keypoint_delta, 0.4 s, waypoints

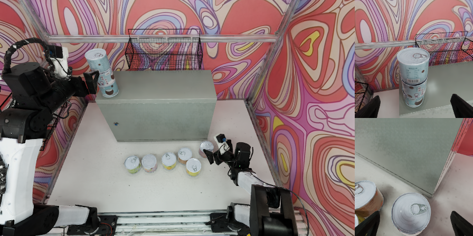R 174 778 444, -53 38 76, 82 1 57, 93. L -317 352 479, 15 17 97, 99 0 -15, 93. Camera 880, -1 78 63, 100 1 0

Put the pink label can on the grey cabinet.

R499503498495499493492501498 L500498500504498499495498500
